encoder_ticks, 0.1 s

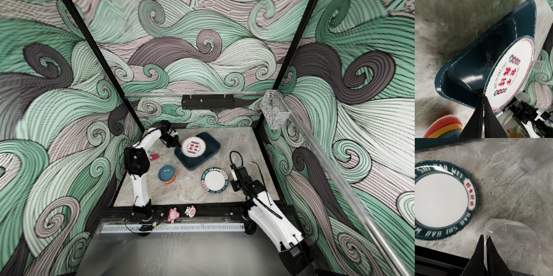R joints 23 37 29 -53 7 -1, 171 -250 102, 50 9 -86, 34 -93 10, 7. L joints -9 123 111 -68 30 -20, 432 143 142, 6 -53 -85, 10 -84 53, 4. Camera -135 -70 894, 65 0 -76, -1 -100 -1
2306,2472,2382,1447,2122,2036,7,1942,3446,3307,1278,2386,1821,4

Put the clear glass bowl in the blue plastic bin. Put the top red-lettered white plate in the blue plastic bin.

2306,2472,2382,1447,2122,2036,0,1944,3450,3306,1256,2397,1821,0
